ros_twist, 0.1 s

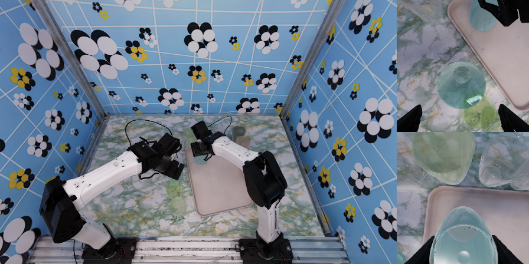R 416 -58 100, 48 14 -87, 28 -96 0, 63. L 275 76 162, 34 -15 -93, -40 -92 0, 91. Camera -112 -50 876, 63 1 -77, 0 -100 -1

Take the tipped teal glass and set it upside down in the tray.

right_twist: {linear: {x: 0.000, y: 0.000, z: 0.000}, angular: {x: 0.00, y: 0.00, z: 0.00}}
right_gripper: {position: 0.029}
left_twist: {linear: {x: 0.000, y: 0.000, z: 0.000}, angular: {x: 0.00, y: 0.00, z: 0.00}}
left_gripper: {position: 0.091}
